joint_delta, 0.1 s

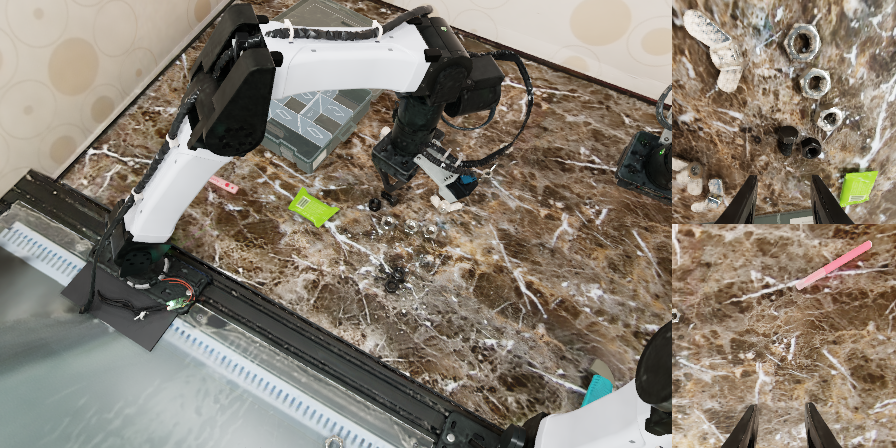R joints 2 99 84 -50 1 0, 416 -303 147, 41 0 -91, 1 -100 0, 31. L joints -42 130 116 -80 1 59, 312 13 68, -8 4 -100, -98 20 9, 36. Camera -93 -93 696, 40 22 -89, 48 -88 0

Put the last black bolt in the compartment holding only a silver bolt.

R500500500500500500499 L493499501493517505501
